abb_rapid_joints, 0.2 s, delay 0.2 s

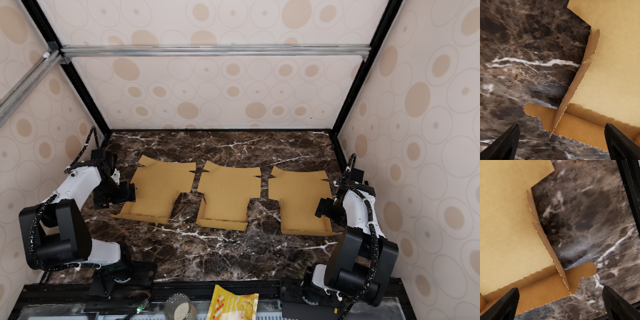R joints -17 76 49 -54 2 4, 226 -382 87, 14 -7 -99, -37 -93 2, 87. L joints 19 75 48 -56 -2 -3, 215 386 85, 11 7 -99, 39 -92 -2, 87. Camera -177 -82 887, 62 5 -78, 10 -100 1
T_ROB_R: MoveAbsJ [-17.2,75.5,48.9,-54.3,2.0,4.0], vmax, fine, tool0;
T_ROB_R: g_MoveTo 87.0;
T_ROB_L: MoveAbsJ [19.3,75.4,48.3,-55.6,-1.7,-3.3], vmax, fine, tool0;
T_ROB_L: g_MoveTo 86.7;

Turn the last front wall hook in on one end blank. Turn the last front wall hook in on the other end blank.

T_ROB_R: MoveAbsJ [-14.5,72.6,45.9,-55.1,8.5,25.1], vmax, fine, tool0;
T_ROB_R: g_MoveTo 90.7;
T_ROB_L: MoveAbsJ [16.8,71.7,45.3,-56.7,-8.0,-24.3], vmax, fine, tool0;
T_ROB_L: g_MoveTo 91.1;
